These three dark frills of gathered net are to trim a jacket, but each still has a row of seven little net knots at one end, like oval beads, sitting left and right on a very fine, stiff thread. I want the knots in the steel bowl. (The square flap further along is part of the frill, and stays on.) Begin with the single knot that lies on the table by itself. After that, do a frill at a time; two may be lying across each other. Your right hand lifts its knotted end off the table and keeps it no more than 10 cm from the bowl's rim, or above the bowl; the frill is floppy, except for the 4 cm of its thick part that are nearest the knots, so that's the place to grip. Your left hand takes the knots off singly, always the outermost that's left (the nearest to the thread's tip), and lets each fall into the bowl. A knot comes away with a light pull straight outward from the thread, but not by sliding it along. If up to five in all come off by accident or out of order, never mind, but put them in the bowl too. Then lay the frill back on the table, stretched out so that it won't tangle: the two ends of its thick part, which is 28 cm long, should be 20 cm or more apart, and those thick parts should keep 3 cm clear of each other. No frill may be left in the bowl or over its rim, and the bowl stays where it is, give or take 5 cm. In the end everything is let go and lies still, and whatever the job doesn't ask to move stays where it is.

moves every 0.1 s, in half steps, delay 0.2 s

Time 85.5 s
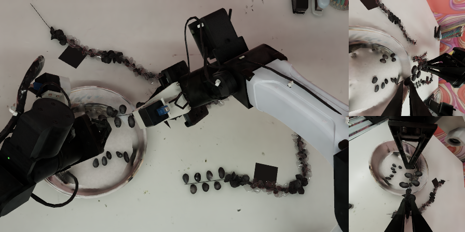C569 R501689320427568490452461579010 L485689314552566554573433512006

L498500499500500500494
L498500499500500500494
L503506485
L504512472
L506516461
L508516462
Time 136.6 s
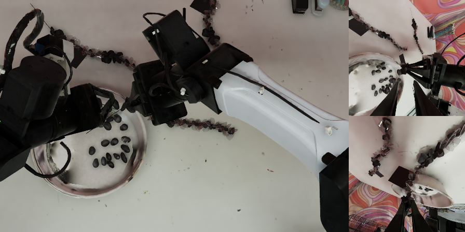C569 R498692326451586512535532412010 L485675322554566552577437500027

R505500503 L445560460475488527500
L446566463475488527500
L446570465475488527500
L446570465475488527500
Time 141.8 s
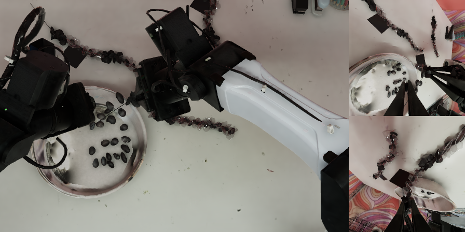C569 R500692328452587515534533412010 L477687326541578548584447514005

L490454456505480489523
L491450451506476487517
L506468439504472486500
L518494435501466487500
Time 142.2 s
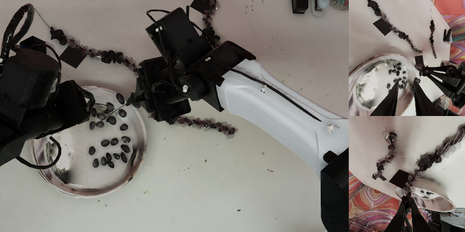C569 R500692328453587514534533412010 L476681322542574552581443516027

L527512425499462487500
L534520455504452483500
L533522490507444481500
L519520515508450484500
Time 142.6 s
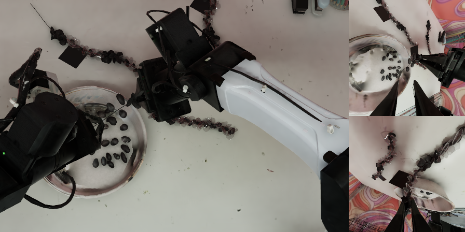C569 R500692328453587514534533412010 L483681309539573557576440525027

L511522531508454484500
L504516538511458483500
L507516538510464485500
L507518530509472487500
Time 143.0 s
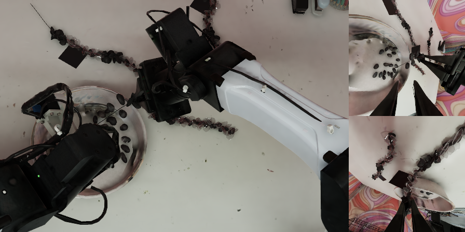C569 R500692328453587514534533412010 L486686311529570565566436539027

L506508520508480488500
L504506517507488493500
L504508512506492494500
L504512512504496498500
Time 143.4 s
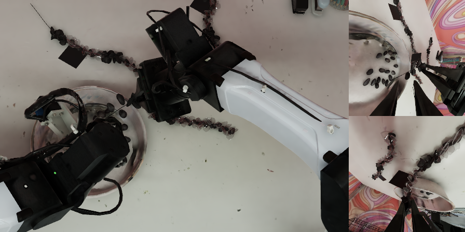C569 R500692328453587514534533412010 L487688315525567570559432544027

L504516512
L504516512
L503514509
L501508506
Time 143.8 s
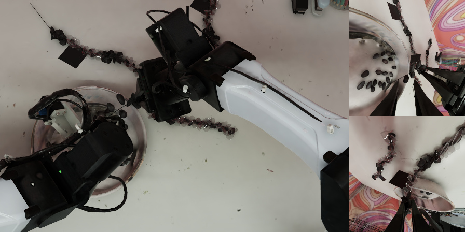C569 R500692328453587514534533412010 L488690316524566571558432544027

L498504503
L496504502
L496506502
L496506502
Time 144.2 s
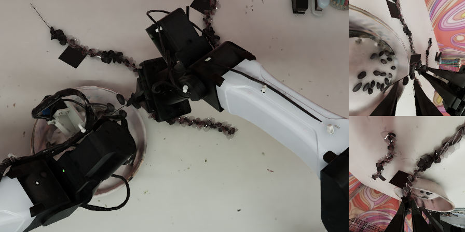C569 R500692328453587514534533412010 L489691317525566571558431544027

L496506502
L496504502
L496502502
L496500502
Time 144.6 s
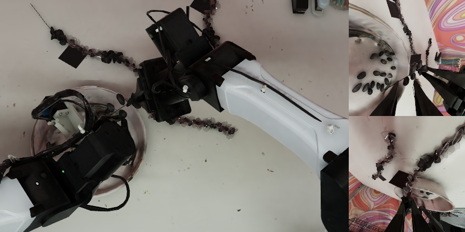C569 R500692328453587514534533412010 L489691316525566571558431544027

hold
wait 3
L500500500500500500472
L500500500500500500472
L500500500500500500490
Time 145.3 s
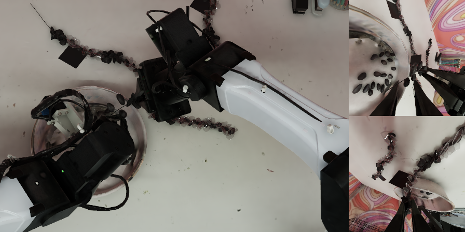C569 R500692328453587514534533412010 L488691317524566571558431544009

L500500500500500500494
L500500500500500500494
L500500500500500500494
L509506489
L517510478
L525516469
L528520463
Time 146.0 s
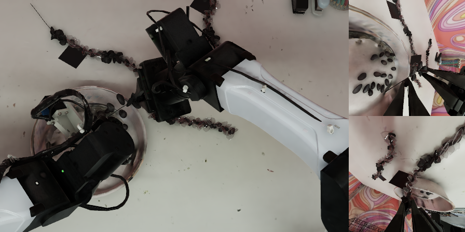C569 R500692328453587514534533412010 L489691317524565572558431543006

R498498503 L524514466
R498498503 L516506472498496496494
R498498503 L493478470497510501522
R498498503 L474456462496524507522
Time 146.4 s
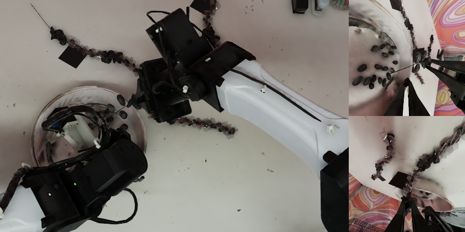C569 R500693328453587514534532412010 L492694312524565572559432543006

R496498502 L472450463495526508517
R499498502 L466446486494532510500
L458462506489536517500
L451458521488540519500
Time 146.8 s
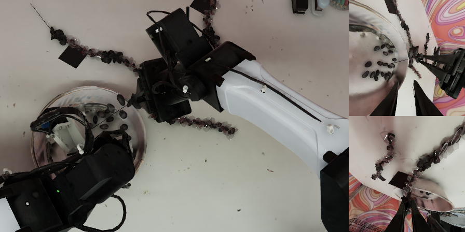C569 R500693328453587514534532412010 L489686309530565570563432537027

L479456532488552516500
L507464538489562514500
L523482520491554511500
L534510506490556512500
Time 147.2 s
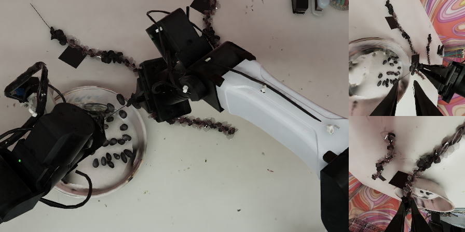C569 R500692328453587514534532412010 L479680318532571563573440531027

L539520499491556511500
L535510501493544507500
L532502506497530501500
L532496506500520496500
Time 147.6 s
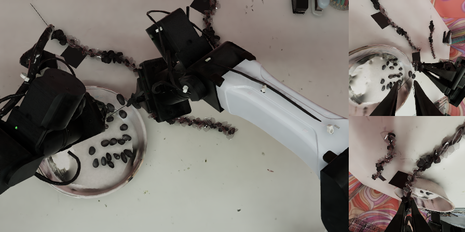C569 R500692328453587514534532412010 L481685321537578551584448518027

L528496511500514493500
L527494517501510491500
L527490517504508491500
L527486517505506489500
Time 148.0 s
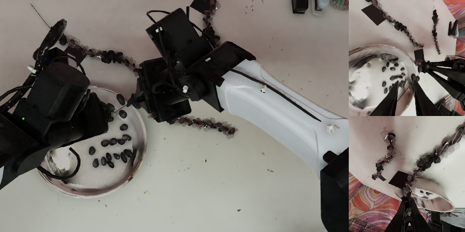C569 R500692328453587514534532412010 L482689321538580546586451514027

L526486519505506489500
L526488519505506489500
R495498497 L525488516504506491500
R493498496 L521486511503504492500
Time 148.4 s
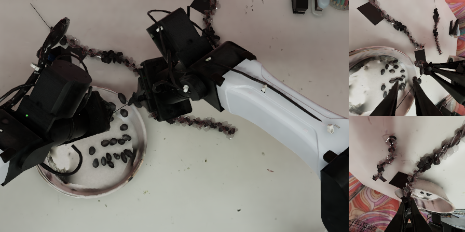C569 R501693329454588516533533412010 L484690323540579547585450513027

R493498493 L519484507503504492500
R491496492 L517484506503504492500
R491498492 L517484506503504492500
R491498492 L517484506503504492500
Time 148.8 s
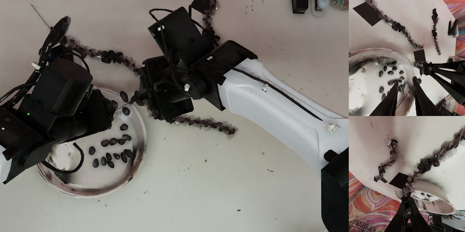C569 R501693329455588516533533411010 L484690323540579547585449512027

R493498493 L516484508503504492500
R493498493 L515486507502504494500
R493498493 L513488506502502494500
L504494500
R510502511506504494490
R512502515506506494490 L498500496
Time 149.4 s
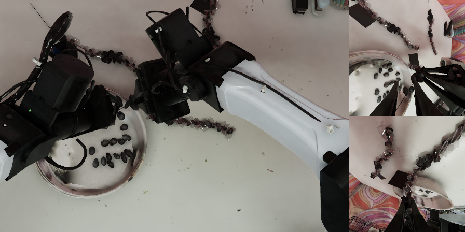C569 R499692327451586512535532412010 L487689325544577547584446510027

R512502515506506494490 L498500496
R511502512505506496490 L498500496
R508502510505504496490 L498500496
R506502506 L498500496
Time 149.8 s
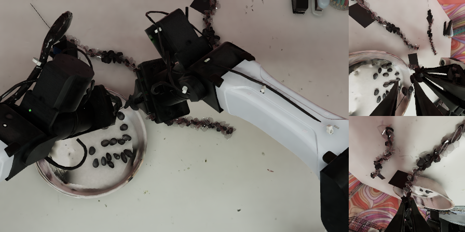C569 R499692327452587513534532412010 L487689325544577547584446510027

R504502500
R504500500
hold
hold
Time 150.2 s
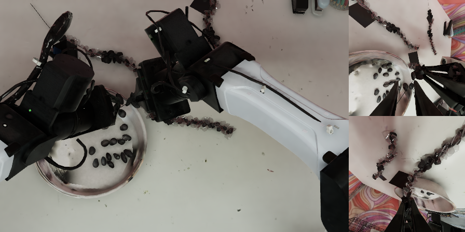C569 R500692328453587515534534412010 L486689325543577547584446510027

hold
hold
hold
hold
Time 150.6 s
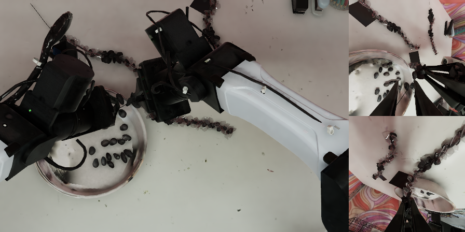C569 R500692328453587515534534412010 L486689324543577546584447511027

hold
hold
hold
L500500500502500501472
L500502500502500501472
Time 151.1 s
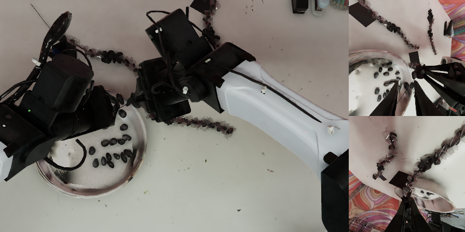C569 R500692328453587515534534412010 L486689324543577547584446511027

L499500502500500500490
L498500503500500500495
L499500502500500500495
L500500500500500500495
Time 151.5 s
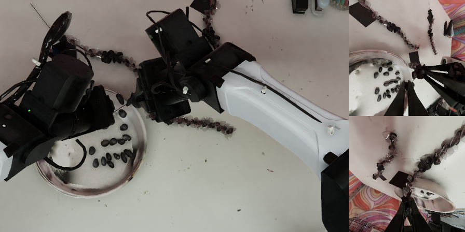C569 R500692328453587515534534412010 L486689324543577547584446511005

L491496511
L483490522
L475486531
L471482538
L475488527
L484494514498506503496
L484488480498494499524
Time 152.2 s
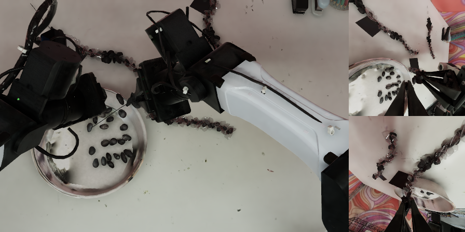C569 R500692328453587515534534412010 L482685330543576549582445512004

L484472454502480494524
L484468451503476492517
L501484439501470491500
L516510439498464492500
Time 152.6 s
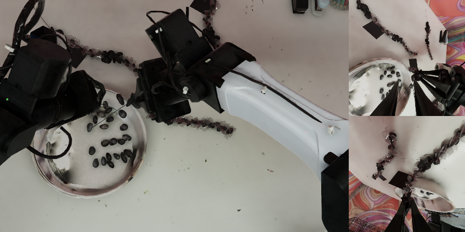C569 R500692328453587515534533412010 L481679325544573553580441514027

L525530428495460492500
L530538460500450488500
L529536495507442485500
L519532519508448488500
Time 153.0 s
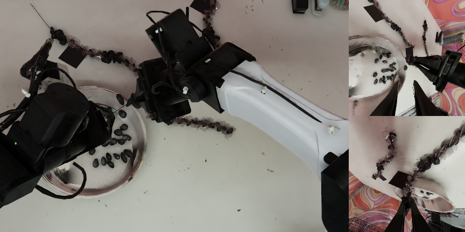C569 R500692328453587515534533412010 L487680312541572557575439524027

L507536533506452490500
L500532540506458490500
L500532540508464491500
L500532533507470493500
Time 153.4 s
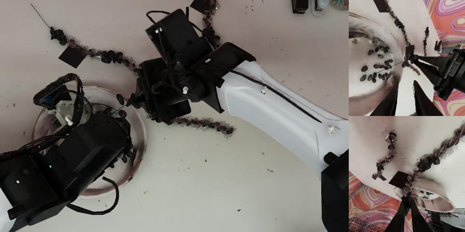C569 R500692328453587515534533412010 L491684314532568566565434537027

L499524523506478494500
L498522518504486498500
L497526515503490502500
L497530515501494506500
